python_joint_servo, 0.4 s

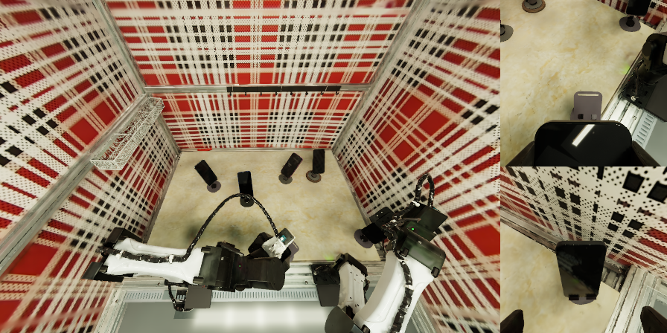R joints -44 36 52 -61 12 12, 121 -466 240, 36 -62 -69, -87 -50 -1, 93. L joints -96 70 63 -39 -30 -29, 52 -38 246, 42 -64 -64, -82 -57 3, 71. Camera -53 54 799, 63 0 -77, 0 -100 0
right.servo_j([-0.766, 0.637, 0.907, -1.059, 0.205, 0.205])
right.gripper.move(0.093)
left.servo_j([-1.671, 1.229, 1.105, -0.687, -0.516, -0.505])
left.gripper.move(0.071)

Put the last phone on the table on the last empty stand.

right.servo_j([-0.766, 0.639, 0.909, -1.059, 0.205, 0.205])
right.gripper.move(0.094)
left.servo_j([-1.656, 1.260, 1.075, -0.560, -0.515, -0.459])
left.gripper.move(0.031)
